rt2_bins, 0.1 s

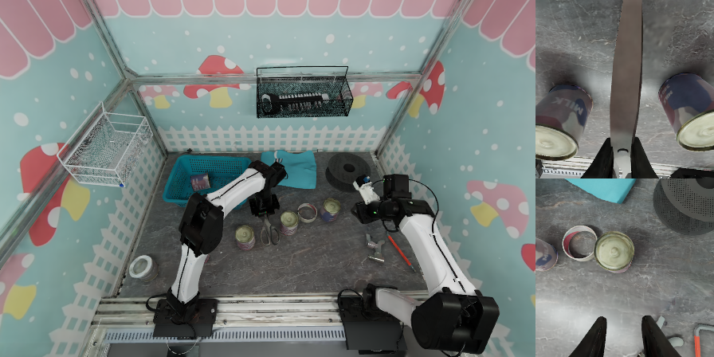R 286 -288 184, 50 21 -84, 35 -94 -2, 29. L 297 41 107, -13 -6 -99, 23 -97 2, 16. Camera -118 42 881, 62 -1 -79, -1 -100 1

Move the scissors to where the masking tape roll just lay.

0 125 124 130 128 126 133 173 128 128 118 130 130 127 255
